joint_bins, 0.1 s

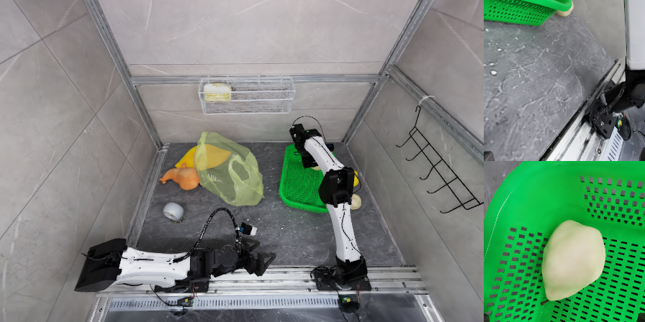R joints 12 144 139 -74 37 103, 532 -292 113, 27 -55 -79, -95 -2 -32, 90. L joints -83 53 13 20 -15 -44, 77 -1 144, 35 -87 -33, -63 -48 61, 93. Camera -123 76 883, 64 0 -77, -1 -100 0

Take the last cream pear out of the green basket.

128 128 128 128 128 128 247 128 128 128 128 128 128 255
